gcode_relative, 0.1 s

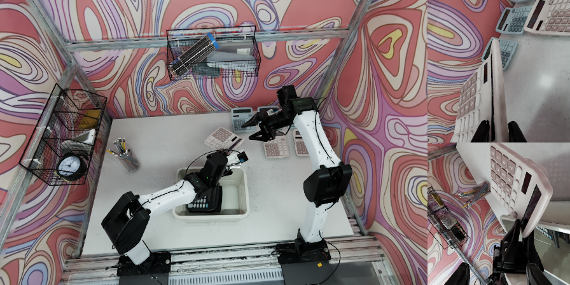R 389 -124 292, 11 81 -58, -48 -47 -74, 47. L 357 -39 197, 82 -41 -40, -56 -43 -71, 16. Camera -128 24 997, 56 -2 -83, -6 -100 -2

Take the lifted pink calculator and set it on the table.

T1 G91 G1 X-0.5 Y0.2 Z-11.0 A0.2 B0.2 C0.0 S47.0
T2 G91 G1 X0.0 Y0.0 Z0.0 A0.0 B0.0 C0.0 S0.0
